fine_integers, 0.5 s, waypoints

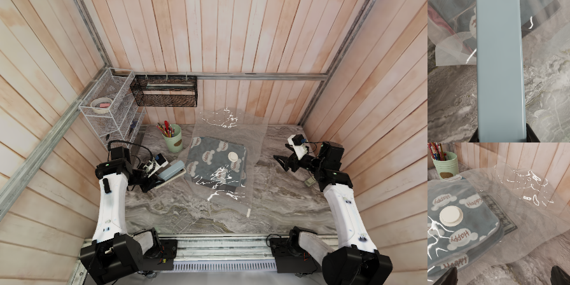R 318 -252 278, 73 59 -35, 65 -75 10, 81. L 232 274 205, 35 -51 -79, -81 -59 2, 32. Camera -121 55 881, 63 -2 -78, -1 -100 1
31831,-25201,27842,-21742,-8928,-15560,8090,23237,27406,20472,24183,-12197,8207,3178

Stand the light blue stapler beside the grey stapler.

29313,-15905,30497,-18889,-13313,-11630,7260,27131,13086,24364,19623,-16336,7570,2132
